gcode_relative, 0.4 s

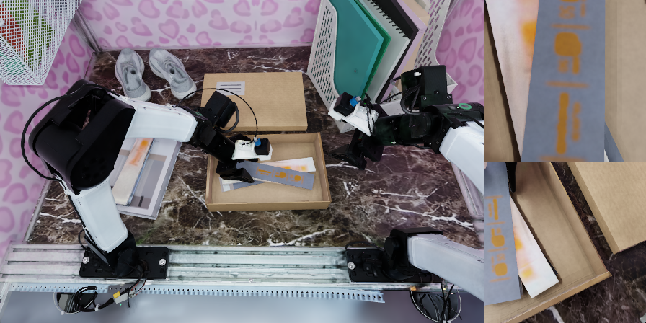R 250 -190 162, 37 60 -71, 91 -40 14, 89. L 240 13 26, -11 -63 -77, -98 17 0, 61. Camera -119 1 713, 49 5 -87, 2 -100 -4

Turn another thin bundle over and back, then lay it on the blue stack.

T1 G91 G1 X0.0 Y0.0 Z0.0 A0.0 B0.0 C0.0 S88.7
T2 G91 G1 X-0.1 Y-0.5 Z0.3 A-0.1 B0.1 C0.1 S55.4
